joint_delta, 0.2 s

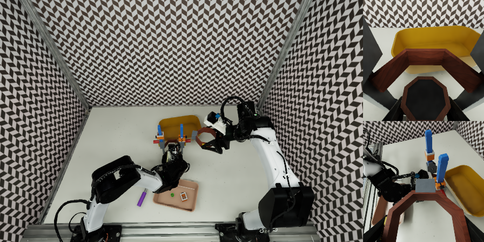R joints 1 83 81 -64 -56 -60, 299 -154 278, 18 83 -52, 97 -24 -6, 85. L joints -58 121 54 35 -55 -27, 357 -7 58, 95 2 -32, 2 -100 0, 52. Camera -114 -56 892, 63 0 -77, -1 -100 -1

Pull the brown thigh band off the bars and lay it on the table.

R469451369629504515459 L497502507498504495458
